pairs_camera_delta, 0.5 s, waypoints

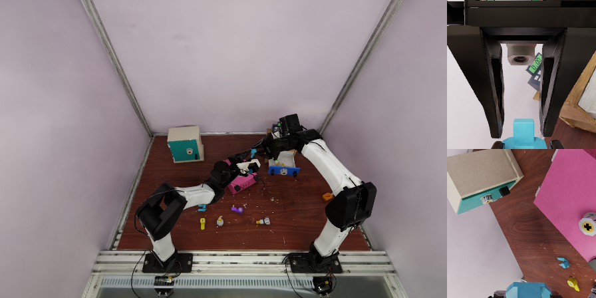R 146 4 799, -71 19 67, 51 80 31, 29. L 120 25 794, 71 -60 38, 51 80 30, 32. Camera 873, -2 -64 -77

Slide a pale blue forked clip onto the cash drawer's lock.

R: position x=+16 y=-8 z=-65 rotation rx=+5.0 ry=-7.6 rz=+2.5 grip=+2 | L: position x=-17 y=+37 z=-43 rotation rx=-28.5 ry=+22.0 rz=-7.0 grip=-32
